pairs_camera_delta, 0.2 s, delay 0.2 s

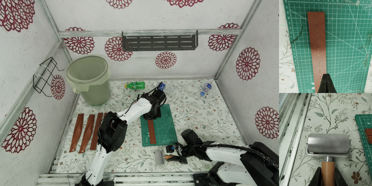R 165 362 811, -73 48 48, -5 -74 67, 23. L 82 155 913, 12 47 87, 99 -11 -8, 0. Camera 878, -2 -64 -77

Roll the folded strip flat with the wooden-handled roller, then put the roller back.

R: position x=-7 y=-2 z=-1 rotation rx=+2.1 ry=-2.2 rz=+0.7 grip=-23 | L: position x=-4 y=+1 z=-7 rotation rx=+2.6 ry=-6.1 rz=+1.9
